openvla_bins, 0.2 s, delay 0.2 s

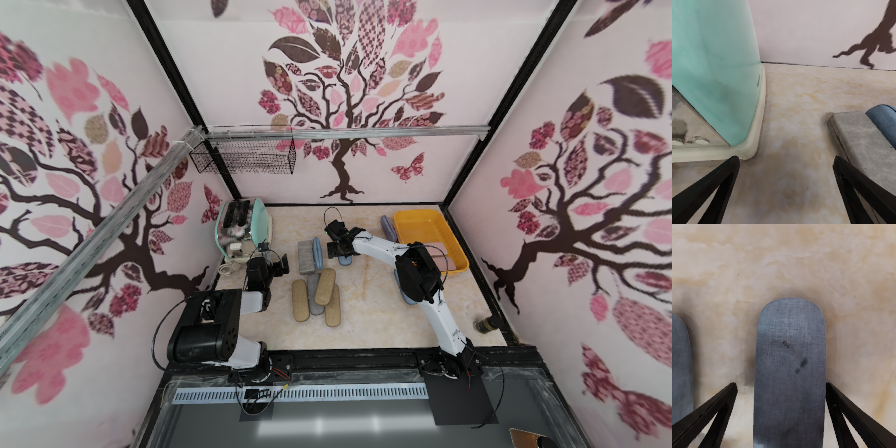R 29 124 905, -6 26 96, 99 -10 9, 92. L -263 144 834, -3 -41 91, 100 -7 0, 94. Camera 801, -1 -64 -77

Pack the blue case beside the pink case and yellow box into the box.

128 128 128 128 128 128 240 128 128 128 128 128 128 254
